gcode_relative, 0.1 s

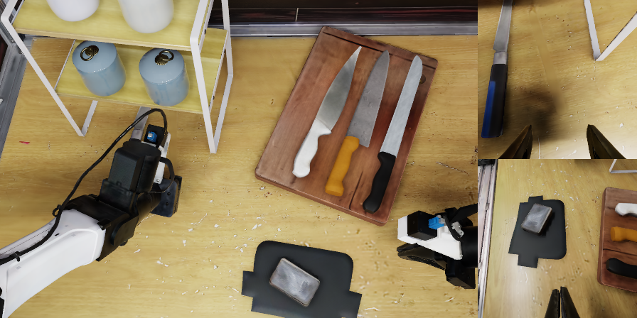R 199 -231 126, 10 71 -69, 99 -16 -2, 0. L 346 178 63, 63 -12 -77, -22 -98 -3, 51. Camera -3 -5 855, 44 5 -90, 3 -100 -4

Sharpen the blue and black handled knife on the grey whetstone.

T2 G91 G1 X0.9 Y14.1 Z-1.9 A0.1 B0.0 C0.6 S50.5
